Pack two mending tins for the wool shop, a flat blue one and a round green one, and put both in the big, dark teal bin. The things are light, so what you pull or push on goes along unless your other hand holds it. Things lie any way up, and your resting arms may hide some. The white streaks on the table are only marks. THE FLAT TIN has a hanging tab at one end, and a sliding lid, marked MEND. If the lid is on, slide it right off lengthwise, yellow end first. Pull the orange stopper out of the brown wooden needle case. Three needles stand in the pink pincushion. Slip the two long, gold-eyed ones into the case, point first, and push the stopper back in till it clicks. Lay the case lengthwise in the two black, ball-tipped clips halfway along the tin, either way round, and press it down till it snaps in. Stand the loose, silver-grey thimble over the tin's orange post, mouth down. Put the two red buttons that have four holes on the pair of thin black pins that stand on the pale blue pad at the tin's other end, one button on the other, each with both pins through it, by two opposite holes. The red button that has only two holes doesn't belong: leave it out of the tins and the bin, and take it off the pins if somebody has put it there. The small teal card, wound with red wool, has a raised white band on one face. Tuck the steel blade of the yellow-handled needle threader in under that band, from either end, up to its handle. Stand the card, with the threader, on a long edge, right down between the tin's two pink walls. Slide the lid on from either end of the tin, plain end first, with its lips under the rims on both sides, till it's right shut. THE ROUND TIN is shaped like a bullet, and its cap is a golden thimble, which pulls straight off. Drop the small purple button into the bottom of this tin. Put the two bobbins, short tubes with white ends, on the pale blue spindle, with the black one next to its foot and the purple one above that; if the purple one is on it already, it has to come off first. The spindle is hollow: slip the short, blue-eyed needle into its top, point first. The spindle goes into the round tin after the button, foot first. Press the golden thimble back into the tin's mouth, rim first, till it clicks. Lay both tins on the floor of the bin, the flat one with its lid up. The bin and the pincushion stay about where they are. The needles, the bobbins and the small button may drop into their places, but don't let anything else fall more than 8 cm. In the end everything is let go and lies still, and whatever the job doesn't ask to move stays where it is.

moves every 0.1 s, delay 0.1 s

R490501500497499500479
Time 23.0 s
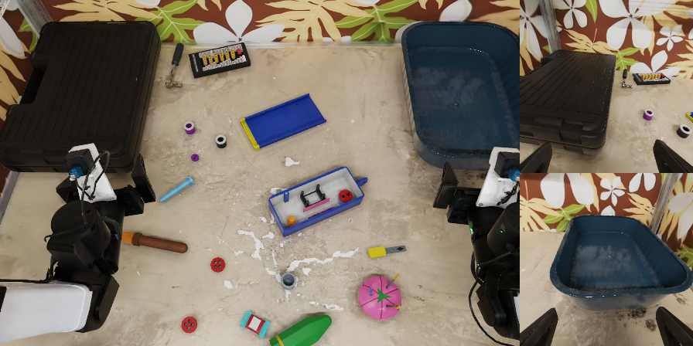C561 R587651336518524595598493484093 L431646338487517598599496514093

R480503499493497499479
R473503500487496499469
R473500501483495498480
R476503501479496498471
R478512496474496497480
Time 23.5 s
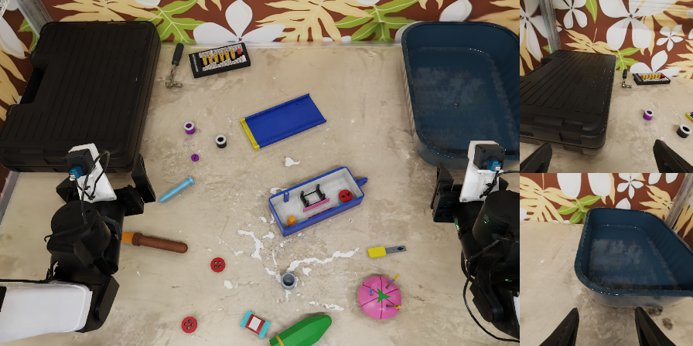C561 R577649337510535593599490493043 L431646338487517598599496514093

R477520492470495496489
R477520490470495495500
R477516489471495495500
R477515489472494496500
R477517488471494496500
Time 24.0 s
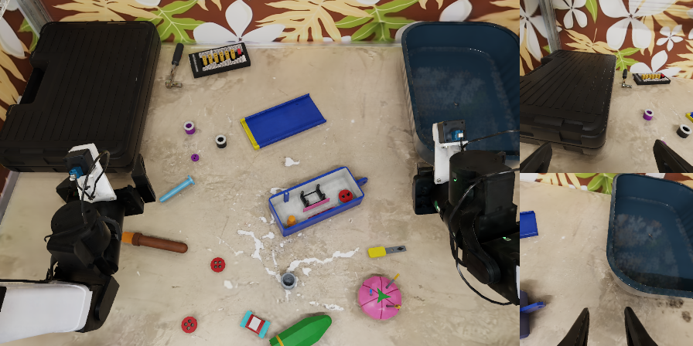C561 R566652338504562579599486505033 L431646338487517598599496514093

R476517487471493496500
R474514487471493496500
R473512487472493497500
R474510486472493497500
R474510484472493497500
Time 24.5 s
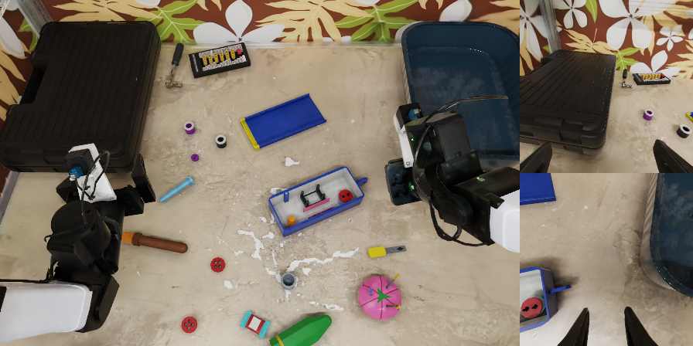C561 R555656338501583555597487519033 L431646338487517598599496514093

R475509483471492497500
R475509482471492496500
R475508482471492496500
R475508480471492496500
R485506480478494497500
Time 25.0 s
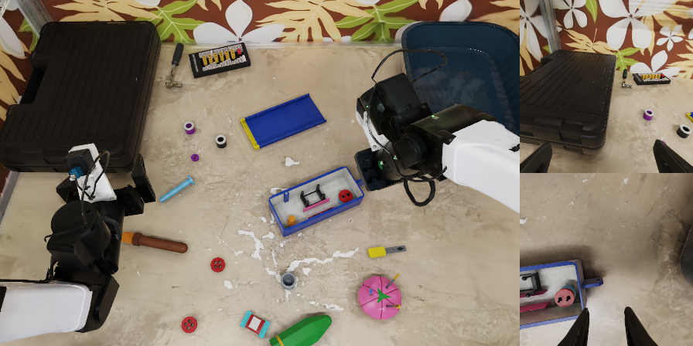C561 R543659338499597526594492532033 L431646338487517598599496514093

R488505479479494497500
R489503480480495497500
R485502485481494497500
R489502485485495498500
R494504483487496498500
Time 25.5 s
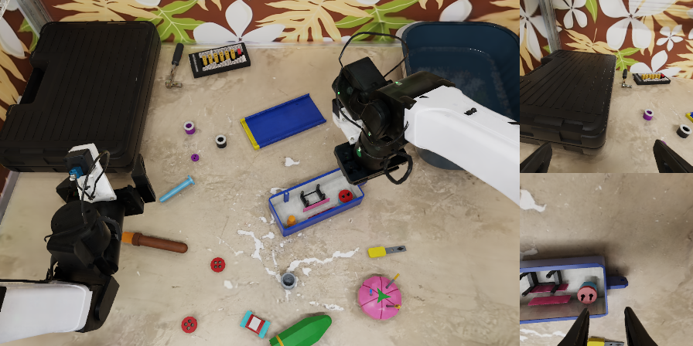C561 R538661337500599510593496537033 L431646338487517598599496514093

R496504484490496498500
R494504488492496499500
R492505490493496499500
R492505491493497499500
R493504493494497499500
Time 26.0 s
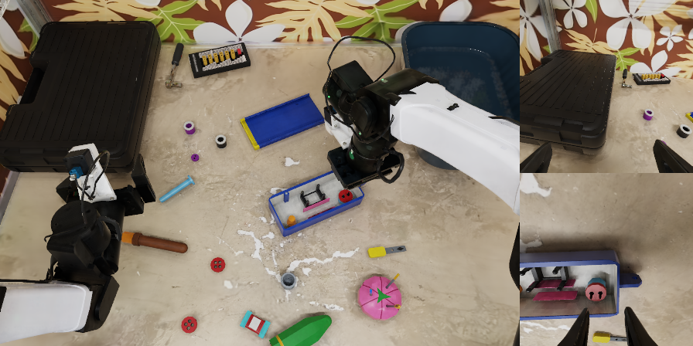C561 R536663335501600504592498539033 L431646338487517598599496514093

R496502492494498499500
R498500492495498499500
R498499492496498499500
R498499493496498499500
R498499493496498499500
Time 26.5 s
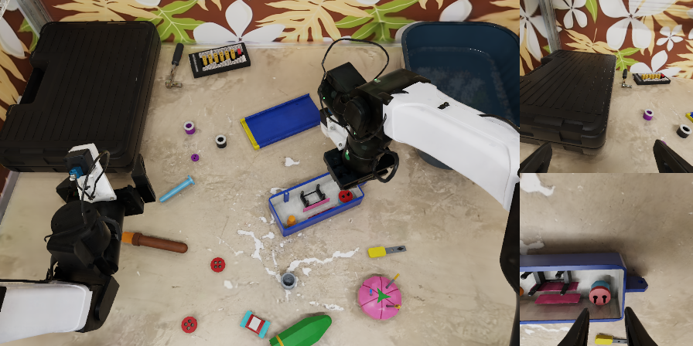C561 R535663334501600502592498540033 L431646338487517598599496514093

R499499494497499500500
R500500495
R501500496
R501500498
hold
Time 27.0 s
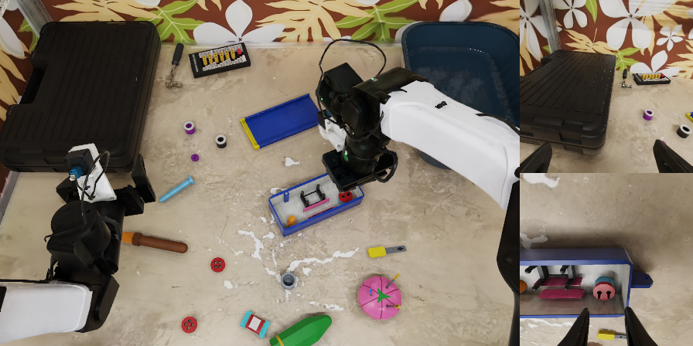C561 R535663333501600499592499540033 L431646338487517598599496514093

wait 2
R500505499
R499510498
R498514498
R497515499
R496513502
R497512503
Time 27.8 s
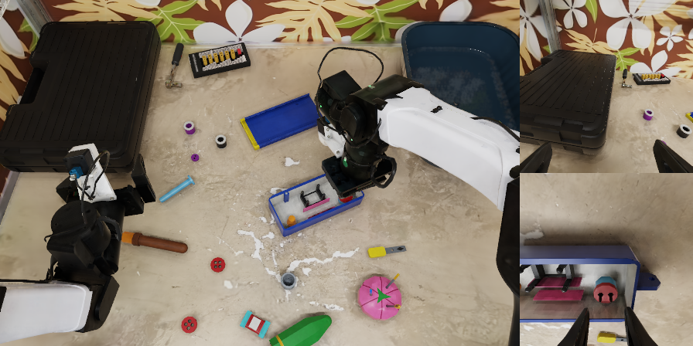C561 R535667331501600498591499541033 L431646338487517598599496514093

R498512504
R499512503
R499513502
R499512502
R499513502
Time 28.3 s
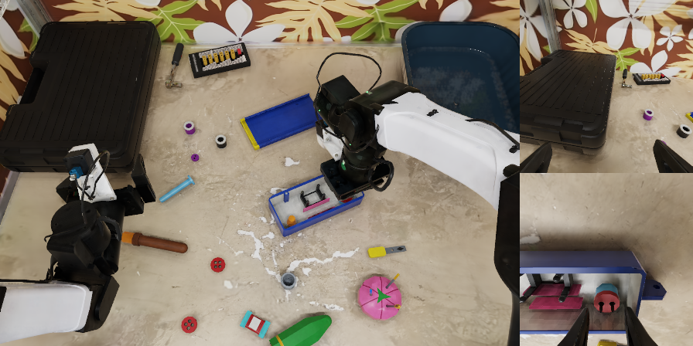C561 R534669332501600499591500541033 L431646338487517598599496514093

R499513502
R499511502
R499508502
R499506502
R500505501
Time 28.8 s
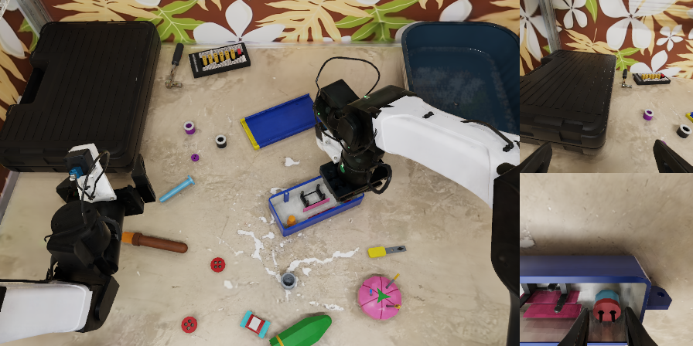C561 R534671332501600499591500541033 L431646338487517598599496514093

R500505501
R500505501
R500505501501501501487
R500503501501501501487
R500502501500501501494
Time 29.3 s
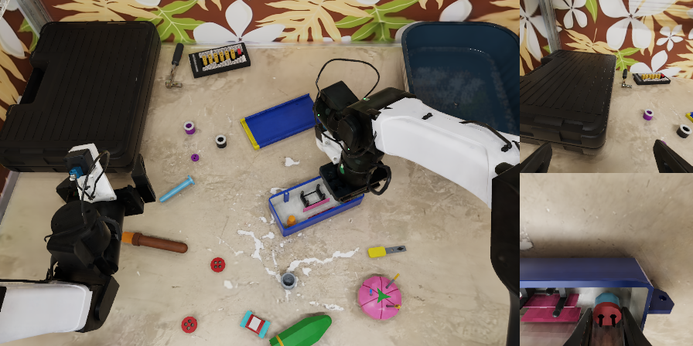C561 R534672332501600499591500541025 L431646338487517598599496514093

hold
hold
hold
R500501499500500500506
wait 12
R501497500
R501493500
R500488499
R500483500
R500477500
R500471500
R500472502
R500475502
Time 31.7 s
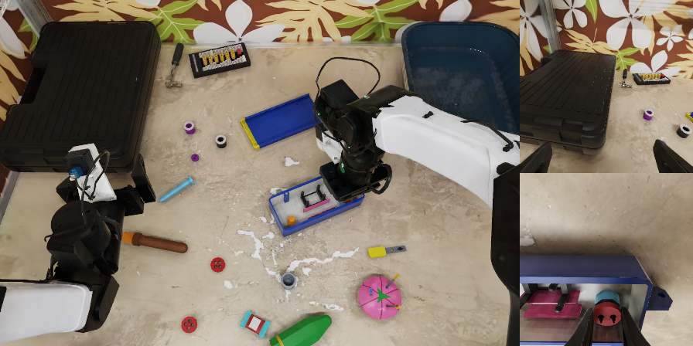C561 R534670332501600498591500541025 L431646338487517598599496514093

R500479502
R500480503
R499480503
R499480503
R499482503
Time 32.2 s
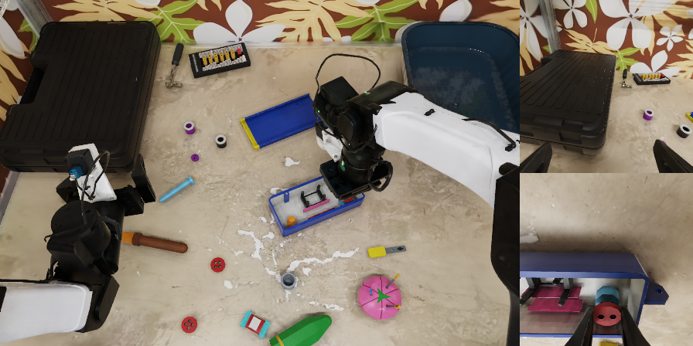C561 R534668332501600497591500541025 L431646338487517598599496514093

R500486502
R500492502
R501498501
hold
R501502501
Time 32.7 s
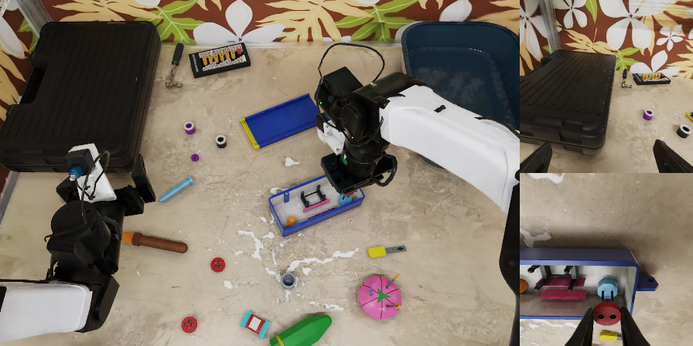C561 R534664332500600499591500541025 L431646338487517598599496514093

R501502501
R501502501
R500502501
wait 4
R503492500
R507483501
R521487500
R534494498
R541501496500498500500
R543508495500497500500
R539511497502495501500
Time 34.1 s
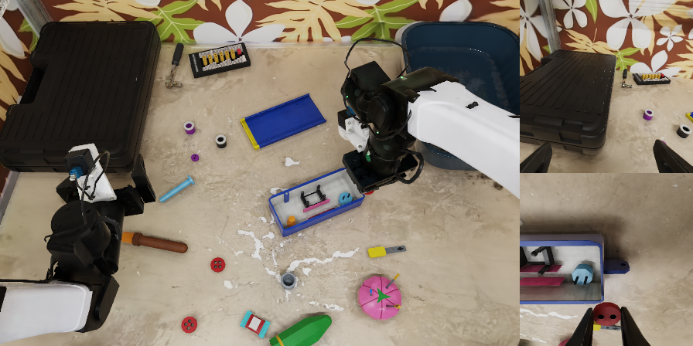C561 R546663331501600498592500539025 L431646338487517598599496514093

R538512498503494501500
R536512500503494501500
R531510503504494501500
R526510502503494501500
R521509501503494501500
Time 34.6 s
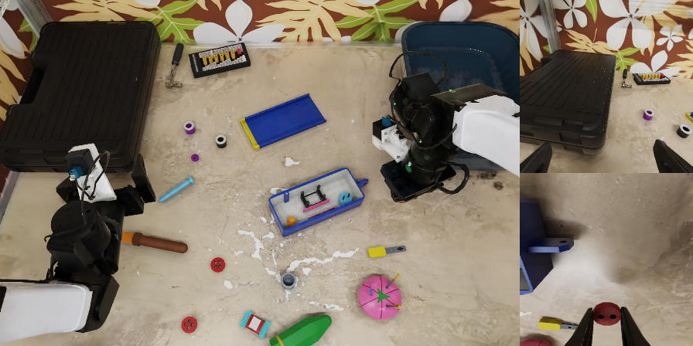C561 R561668330500600499591500541025 L431646338487517598599496514093

R513510501503495501500
R507510501503496501500
R503511501502496501500
R502508501502497501500
R502509500
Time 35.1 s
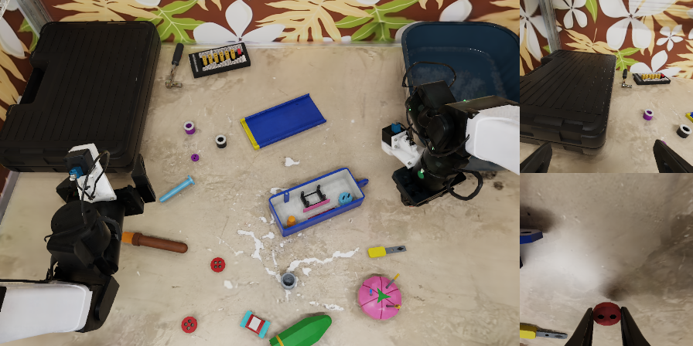C561 R564671330500600501590500544025 L431646338487517598599496514093

R502511499
R501512498
R501513498
R501512497
R501511496
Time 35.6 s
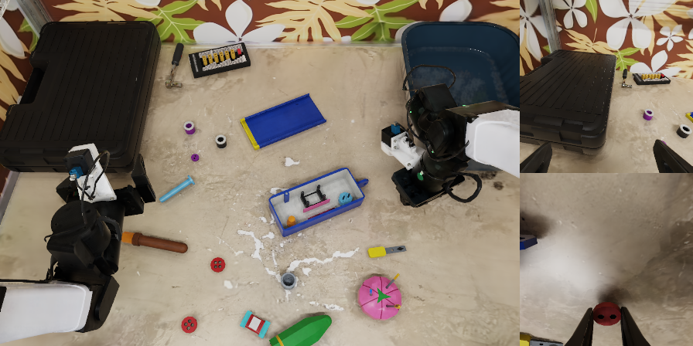C561 R565673331499600503590499544025 L431646338487517598599496514093

R501509496
R501509496
R502509495
R502508495
R501506496
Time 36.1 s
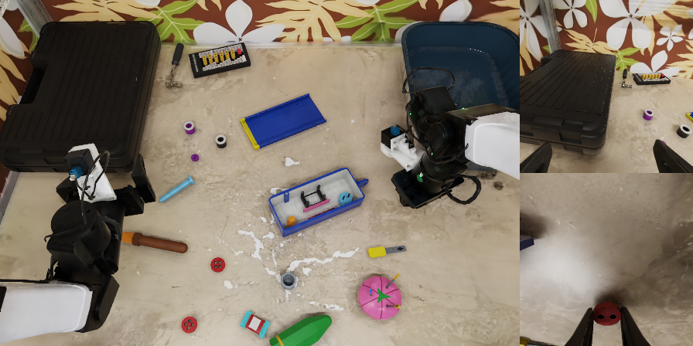C561 R565675330500600502589499545025 L431646338487517598599496514093

R500503498499500500514
R499501500499500500510
R499501500499500500505
hold
hold
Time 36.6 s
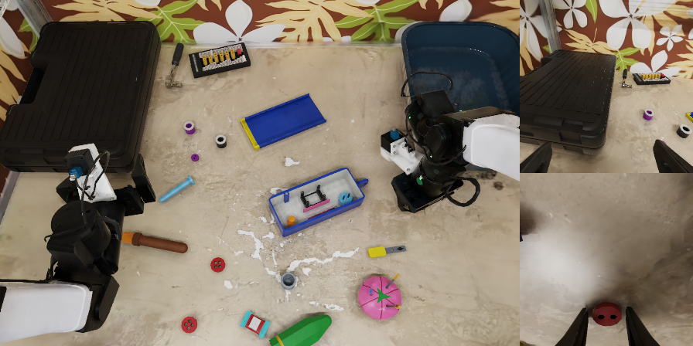C561 R565676330500600501589500545035 L431646338487517598599496514093

hold
hold
hold
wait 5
R500489500502500501500 L492499509
R500480500503500501500 L485497517501499500500
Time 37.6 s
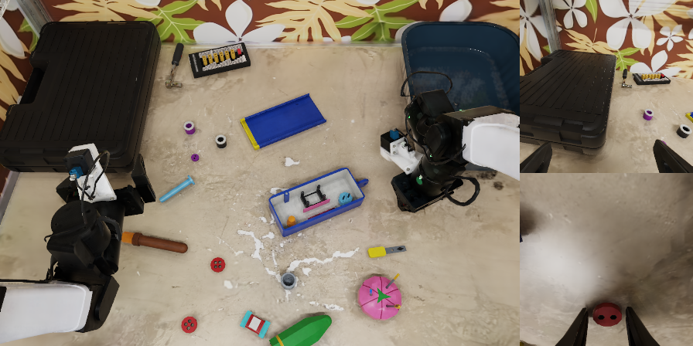C561 R565676329500600500589500545035 L429647339486518597599495515093

R500467500504500501500 L477497528
R500454501506500501500 L476495535
R499453502507500501500 L481493532502503501500
R487461505506499501500 L487493526503504502500
R475472507503498501500 L493495520502505502500
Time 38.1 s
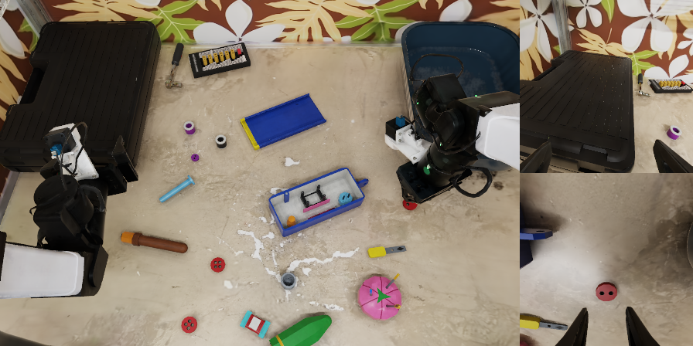C561 R563663332498600506589499546035 L419647350483518597598494518093

R464478510502498501500 L492498518501504502500
R473487506 L495496514501504502500
R473497502500500500505 L498496509501503502500
R470501499499500500505 L501498505501503502500
R461500504500499501500 L502500503
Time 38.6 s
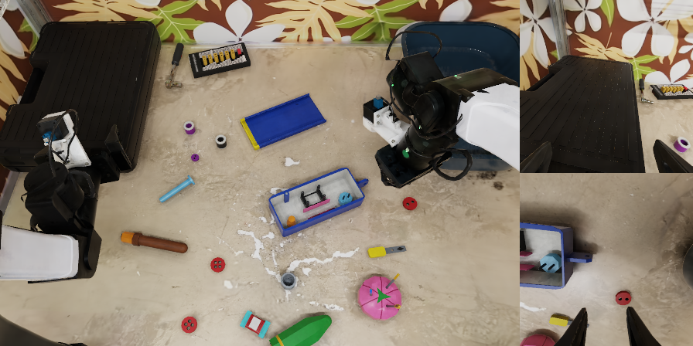C561 R550659335497600508587499550039 L418646353485517597599494516093

R468498504 L501500503
R469498500502500501500 L500499503
R467499495501501501500 L500497503
R460499495501500501500 L499496503
R467499496 L500495502
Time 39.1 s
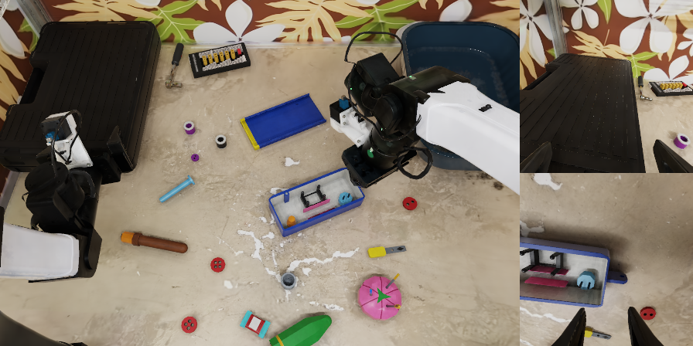C561 R537659335495599509585500553039 L418647354486517598599495515093

R469499494501500501500 L499497501
R468499492
R461498491501500501500
R468499492
R469499490500500500500
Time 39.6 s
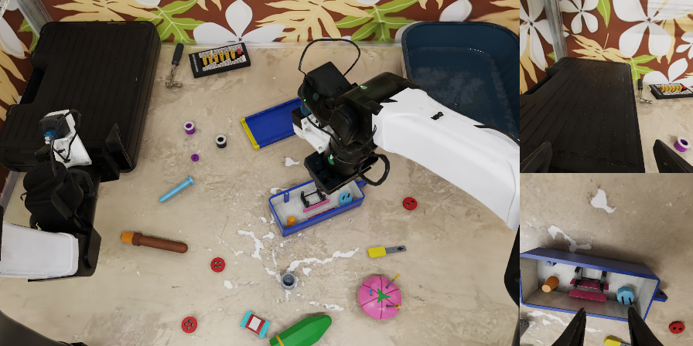C561 R520659331493599508582501557039 L418646354486516598599496514093

R469499490500500500500
R462499489500500500500
R470500490
R470500488500500499500
R470500488499500499500
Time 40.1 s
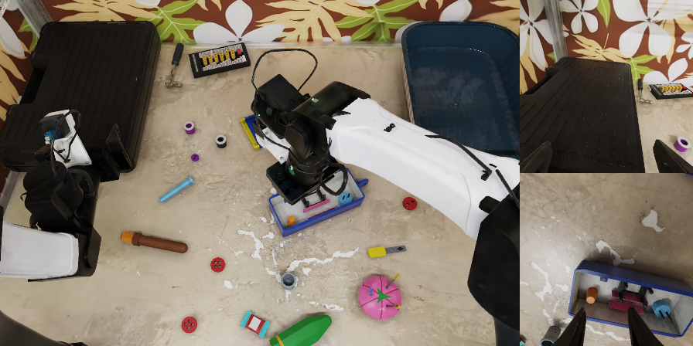C561 R508659328492599507580502560039 L418646354486516598599496514093

R464499487499500499500
R472500488
R473501485499500498500
R472501484499500498500
R465500484499499498500
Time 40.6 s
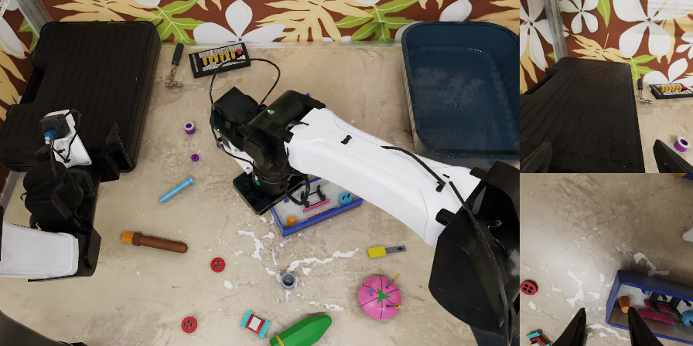C561 R495658324491599506578503562039 L418646354486516598599496514093

R473501485
R475502482499499497500
R476502480498500496500
R469502478498500496500
R477503481499500496500
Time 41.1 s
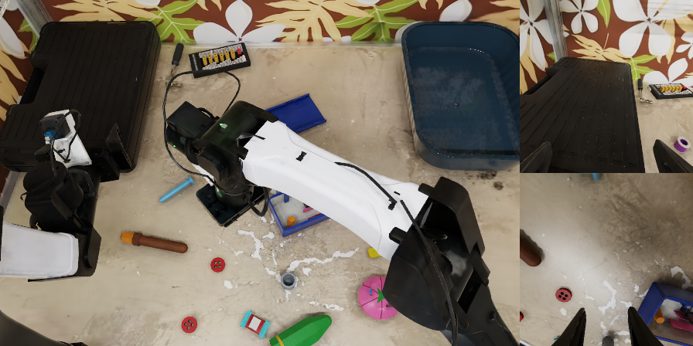C561 R480658318491599505576504565039 L418646354486516598599496514093

R489507473498499495500
R499507471498500494500
R499507472498500495500
R498505474499500496500
R497502479
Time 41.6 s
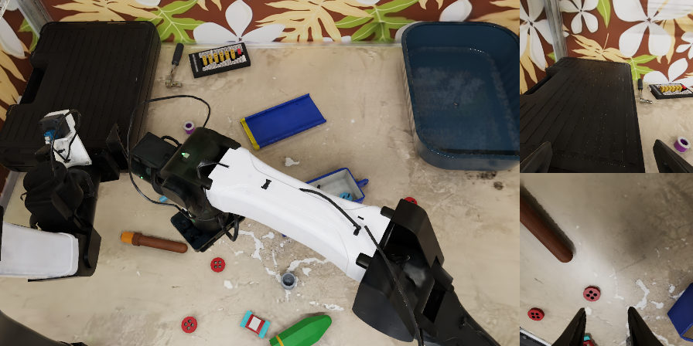C561 R474662307496600501573503568039 L418646354486516598599496514093

R501503485
R503503489501502498500
R503502492
R499496495502501501500
R498494495503501502500
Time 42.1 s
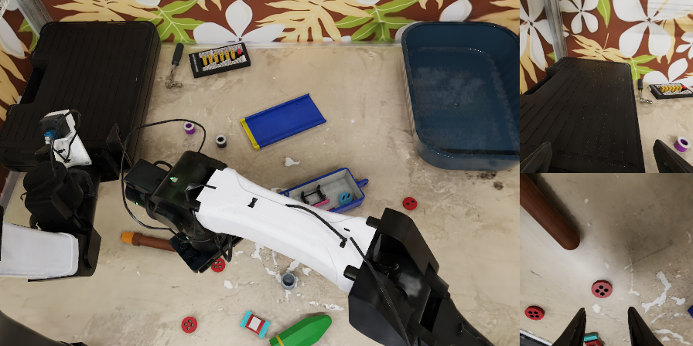C561 R475667302501600498574501568039 L418646354486516598599496514093

R498493495503501502500
R499494494503501502500
R498490496503501503500
R497487498503501503500
R496484501504501504500
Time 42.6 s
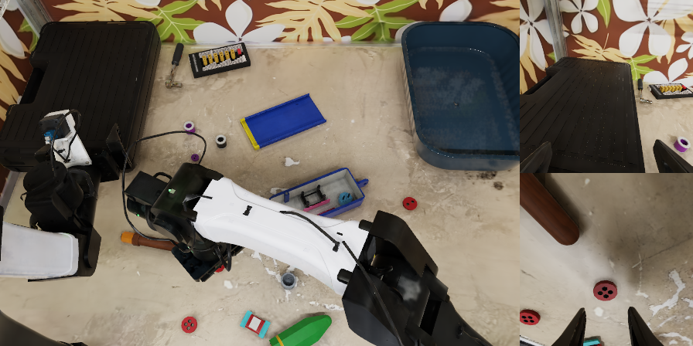C561 R476670300504600497574500568039 L418646354486516598599496514093

R496483501504500504500
R496483502504500504500
R496483501504500504500
R497485501503500504500
R498491501502501502500
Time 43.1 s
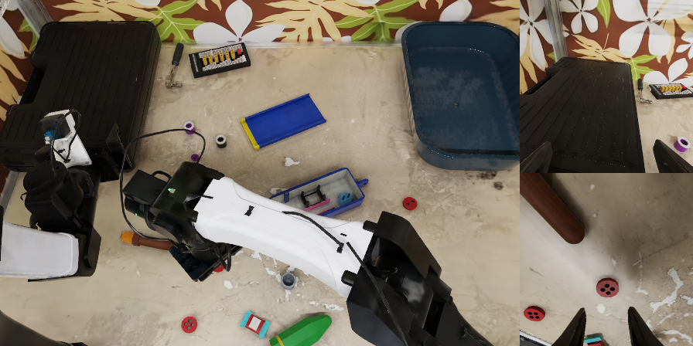C561 R475666300500600498574501568039 L418646354486516598599496514093

hold
R501505501
R501505501
R501505501
R501505501
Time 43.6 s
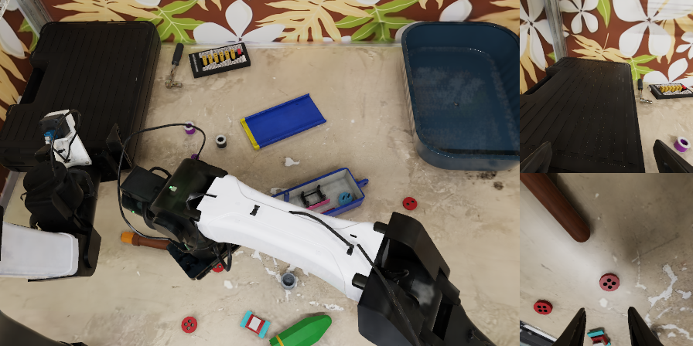C561 R475664300499600500574501567039 L418646354486516598599496514093

R501505500
R501505500
R500504500
R500504500
R500504500
R501504500
R501502499
hold
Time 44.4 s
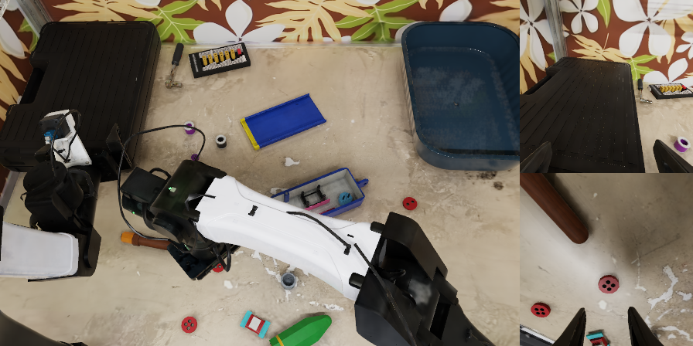C561 R475665300499600500574501567039 L418646354486516598599496514093

hold
R501509502500495500500
R502516504500492499500
R503517504500491499500
R502519504500492499500
R502518504500493500500
R501518504500494500500
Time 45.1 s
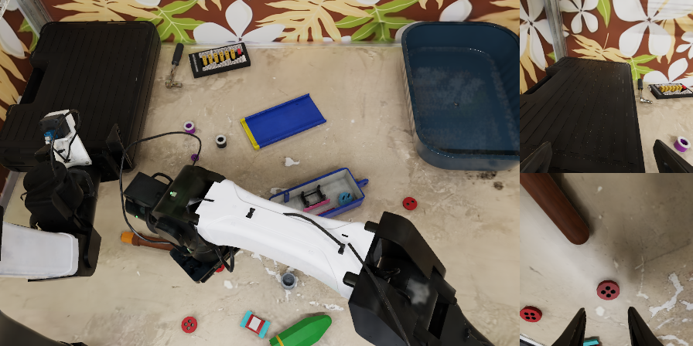C561 R475669300501600499569500572039 L418646354486516598599496514093

R501515504500496500500
R500513504500497501500
R500512504
R501513503
R501513503
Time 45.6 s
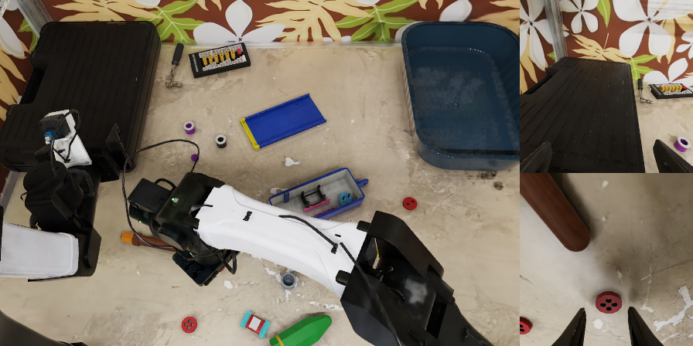C561 R475673300500600499567500574039 L418646354486516598599496514093

R502513503
R502510503
R501507503
R501506503
R502506502
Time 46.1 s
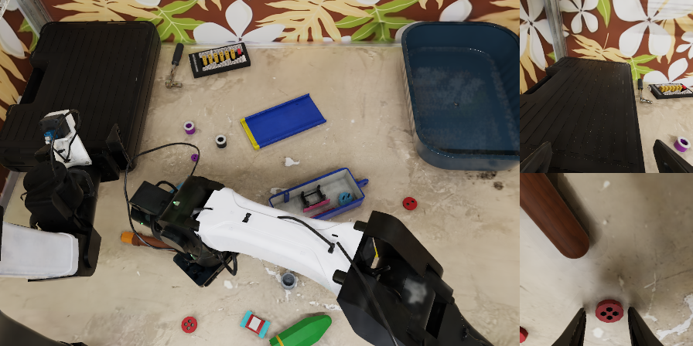C561 R475675300500600500567500574039 L418646354486516598599496514093

R503505502
R502503502
R502502501500500499480
R502502502500500500480
R501502501500500500490
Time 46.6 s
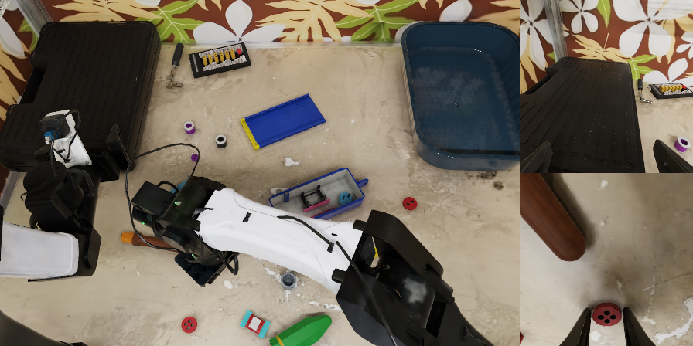C561 R475676301500600500566500575025 L418646354486516598599496514093

R501502500
R502502500
R502502500
R502502499499500499506
R502502499
R501502500
R501502500
R501502500
R501502500
R501502500
R501502500
R501502500
R501502500
R501502500
R501502500
R501502501
R502489501
R502477500
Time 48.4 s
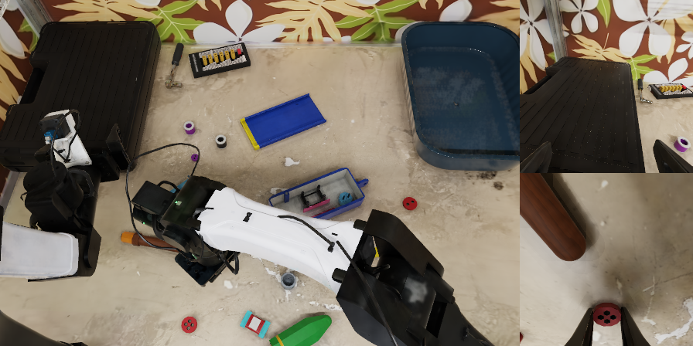C561 R475676301500600499566500575025 L418646354486516598599496514093

R509457503500503500500
R513438506501506501500
R526433512501509502500
R537430518502511503500
R544438520503512504500
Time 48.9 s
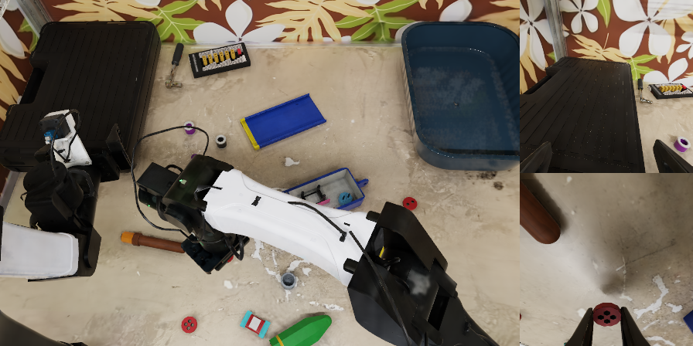C561 R485665306504600497572499569025 L418646354486516598599496514093

R544449519503511504500
R538462516503509504500
R533471515503508504500
R532474516504507505500
R529473518505507506500
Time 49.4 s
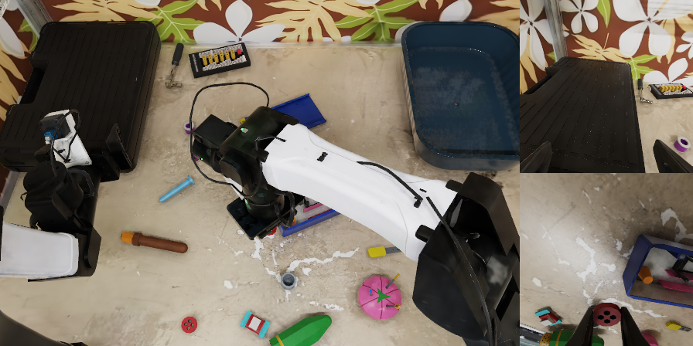C561 R502660313506600494581498559025 L418646354486516598599496514093

R529472521506506507500
R528472523507506507500
R528474521506506507500
R529476521506506506500
R530477522507505506500
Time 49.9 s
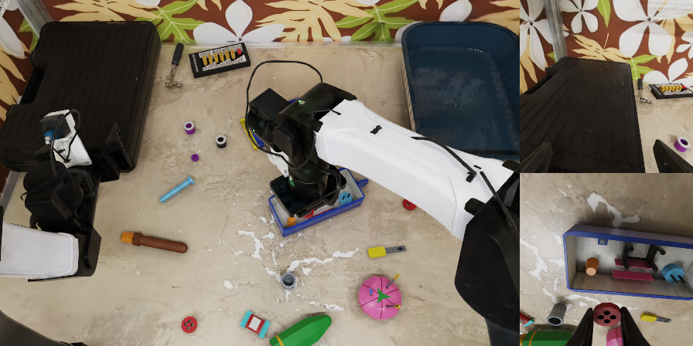C561 R518659321505600494588499548025 L418646354486516598599496514093

R529477521507505506500
R528481521507505506500
R527484521507505505500
R524486520507504505500
R513484514507502505500
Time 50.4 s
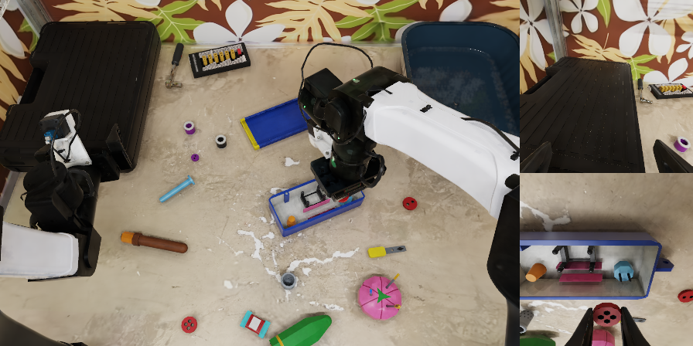C561 R533661328504600493592499538025 L418646354486516598599496514093

R504488510508500505500
R499491508508499505500
R496490506508499504500
R494489507508499504500
R493489508508499504500
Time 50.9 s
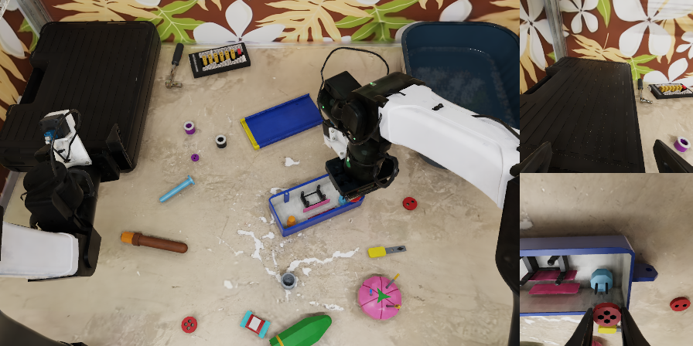C561 R537666330503600494593499537025 L418646354486516598599496514093

R493489506507499504500
R493489506507499504500
R493490505506499504500
R494493505506499504500
R494494505505499503500
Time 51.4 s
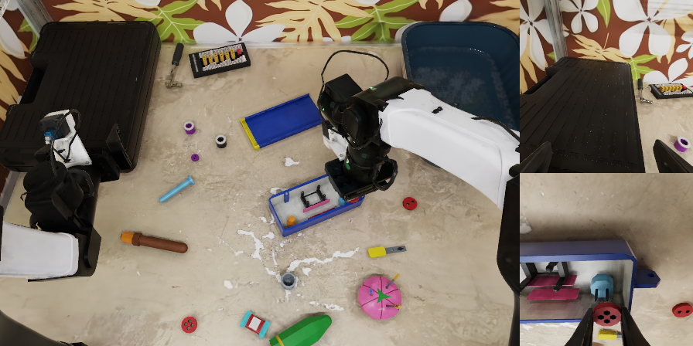C561 R536667330503600495593499537025 L418646354486516598599496514093

R494495505505499503500
R495496504505500502500
R495497505505500502500
R494498505505500502500
R494498504504500503500
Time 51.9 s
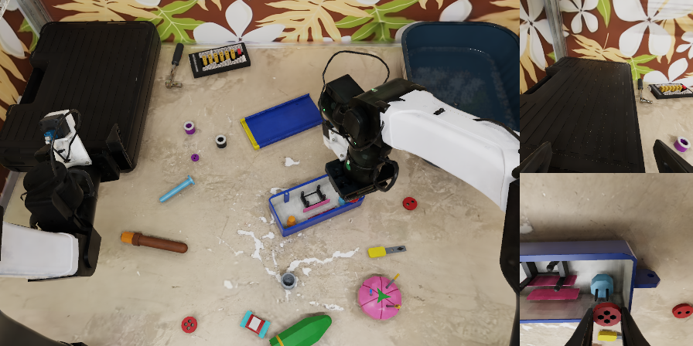C561 R536667330502600496593500537025 L418646354486516598599496514093

R494499504504500503500
R494499504504500502500
R495499504504500502500
R495499504504500502500
R494499504504500502500
R494499504504500502500
R494499504504500502500
R494499504504500502500
R494499504504500502500
R494499504504500502500
R494499504504500502500
R494499504504500502500
R494499504503500502500
R494499504503500502500
R497495502502500501500
R501492499500500500500
R501488499
R499485500
R496485502502500501500
R493485503503500501500
